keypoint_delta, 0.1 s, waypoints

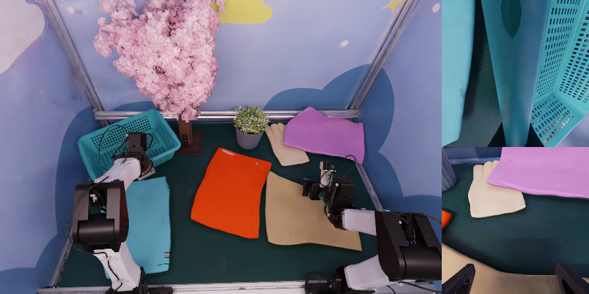R 383 815 508, -1 53 85, 100 2 -1, 91. L -290 799 567, -21 81 55, -47 -58 67, 13. Camera 885, 1 77 64, 100 -2 0

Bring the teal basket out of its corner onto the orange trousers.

L500506500506507491494492508
